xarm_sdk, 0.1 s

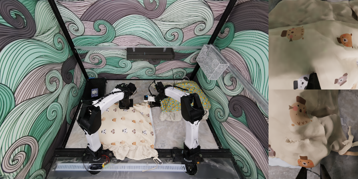R 372 -88 53, -1 47 -88, 100 1 -1, 23. L 299 110 124, 10 -3 -99, 1 -100 3, 0. Camera -153 45 866, 66 1 -75, 1 -100 -1
right.set_servo_cartesian([371.7, -88.1, 53.3, -179.5, -28.0, 90.1])
right.set_gripper_position(209)
left.set_servo_cartesian([299.1, 110.0, 123.6, 178.0, -5.7, 1.0])
left.set_gripper_position(0)

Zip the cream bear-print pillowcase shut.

right.set_servo_cartesian([372.6, -89.8, 52.4, -179.6, -27.3, 89.7])
right.set_gripper_position(107)
left.set_servo_cartesian([287.9, 110.2, 117.6, 178.1, -2.6, 0.5])
